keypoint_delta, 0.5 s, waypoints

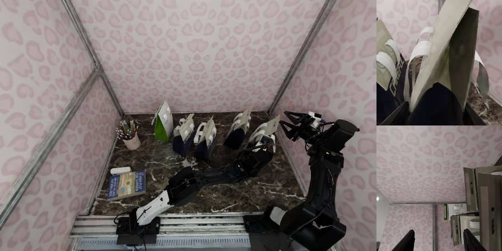R 407 506 452, -53 7 84, 8 100 -3, 53. L 352 676 429, 52 20 83, 85 2 -53, 59. Camera 893, -1 77 64, 100 1 0

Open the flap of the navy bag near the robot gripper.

R512493494503501502502509498 L510534515493501506503501498
